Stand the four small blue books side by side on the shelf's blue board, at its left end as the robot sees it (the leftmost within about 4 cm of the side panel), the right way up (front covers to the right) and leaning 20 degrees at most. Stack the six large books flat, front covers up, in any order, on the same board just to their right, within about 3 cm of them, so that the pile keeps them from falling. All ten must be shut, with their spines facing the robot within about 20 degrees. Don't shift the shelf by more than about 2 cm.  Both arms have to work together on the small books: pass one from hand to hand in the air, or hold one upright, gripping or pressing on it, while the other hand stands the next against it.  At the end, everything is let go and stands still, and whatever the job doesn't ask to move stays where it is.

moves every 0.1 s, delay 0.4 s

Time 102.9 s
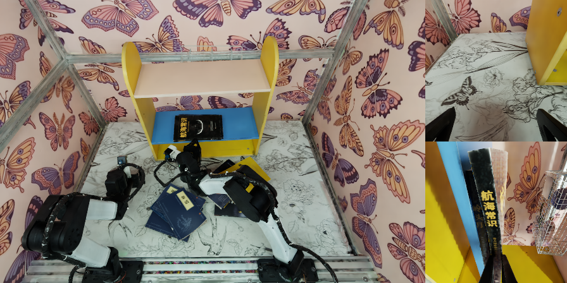C551 R479675401514505599501400505009 L407702378487536592599512509094

R499506509
R499506509
R500506507
R501506504
R501506502
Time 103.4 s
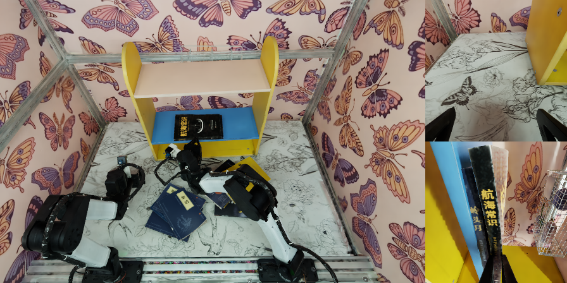C551 R479675402514505599501400505009 L407702378487536592599512509094

R501506501
R501506501
R501506500
R501506500
R501506500
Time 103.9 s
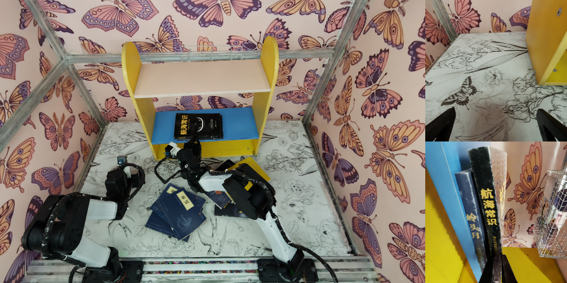C551 R479675404514504599502400504009 L407702378487536592599512509094

R501506500
R501506500
R501506500
R501505500
R501505500
R499504485499499499500
R498503470499497501500
R497502461499496501500
R500497452497490501535
R498469450500485508535
